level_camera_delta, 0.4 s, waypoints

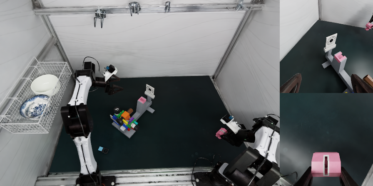R 458 749 337, -30 84 45, 79 -5 61, 44. L -124 625 594, 88 40 25, 29 -6 -95, 89. Camera 875, 0 77 64, 100 1 0

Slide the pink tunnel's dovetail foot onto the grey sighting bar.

R432466610483489495487 L500500500500500500501
